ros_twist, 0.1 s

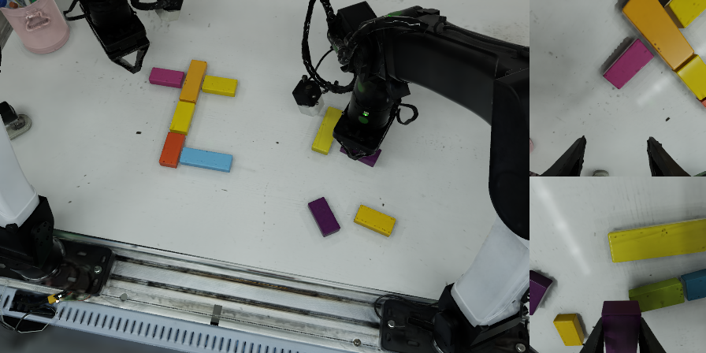R 260 -137 59, -1 0 -100, 95 -33 -1, 28. L 347 262 90, -1 1 -100, -73 -68 0, 54. Camera -131 -61 720, 43 8 -90, 18 -98 0

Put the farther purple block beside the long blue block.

right_twist: {linear: {x: 0.119, y: -0.072, z: -0.004}, angular: {x: 0.01, y: 0.01, z: 0.20}}
right_gripper: {position: 0.017}
left_twist: {linear: {x: 0.000, y: 0.000, z: 0.000}, angular: {x: 0.00, y: 0.00, z: 0.00}}
left_gripper: {position: 0.054}
